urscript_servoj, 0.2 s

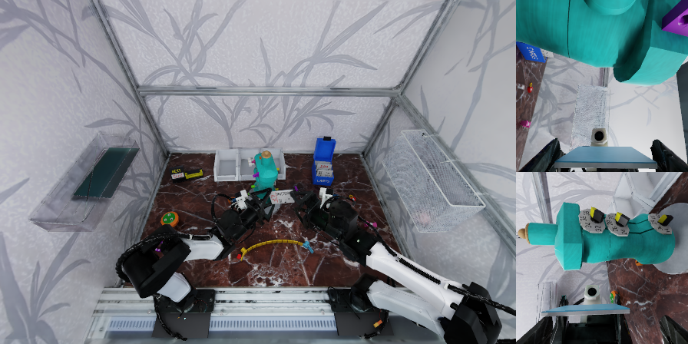R joints 38 55 31 9 -3 83, 270 -81 240, 72 64 -26, -12 -26 -96, 87. L joints -44 87 27 67 0 -102, 293 4 234, 69 -72 10, 9 22 97, 72. Camera -120 57 887, 63 -1 -77, 0 -100 1
servoj([0.6674, 0.9518, 0.5493, 0.1520, -0.0556, 1.4436]) # right
rq_move(7) # right
servoj([-0.7708, 1.5143, 0.4637, 1.1697, 0.0039, -1.7813]) # left
rq_move(51) # left

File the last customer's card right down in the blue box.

servoj([0.6677, 0.9976, 0.5839, 0.2027, -0.0452, 1.4392]) # right
rq_move(5) # right
servoj([-0.7658, 1.5147, 0.4633, 1.1711, 0.0335, -1.7790]) # left
rq_move(67) # left
